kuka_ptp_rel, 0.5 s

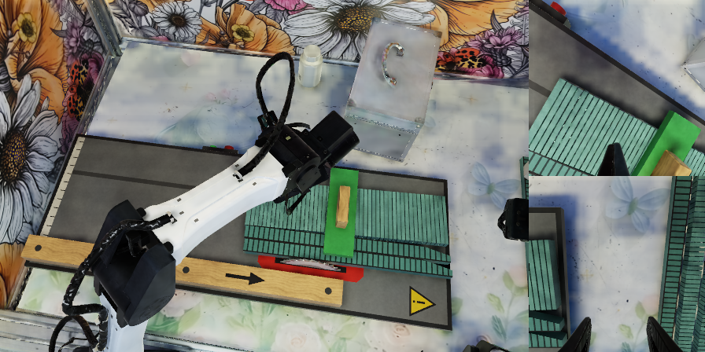R joints -21 73 57 -57 -5 -14, 254 -388 144, 31 -3 -95, -11 -99 -1, 47. L joints -47 114 100 -60 -18 -72, 338 12 145, 41 2 -91, 42 -89 17, 0. Camera -37 37 896, 45 3 -89, 3 -100 -2

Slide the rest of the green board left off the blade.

R: PTP_REL {A1 18.82, A2 -1.46, A3 -0.61, A4 1.50, A5 5.57, A6 17.65}
R: GRIP(48.3)
L: PTP_REL {A1 10.38, A2 1.49, A3 -0.86, A4 0.20, A5 5.59, A6 -10.82}
